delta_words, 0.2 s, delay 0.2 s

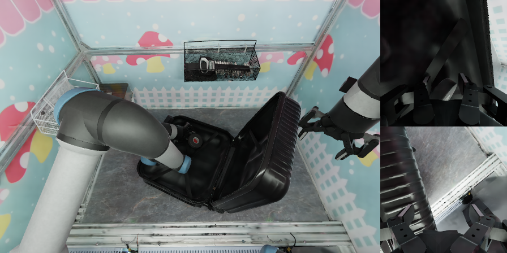R 339 401 254, 0 100 2, 75 1 -66, 85. L -5 799 585, 57 71 41, 57 -71 42, 42. Camera 880, 0 78 63, 100 1 0

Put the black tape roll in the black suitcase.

L left 41 up 56 away 9 tipleft 1 open 1
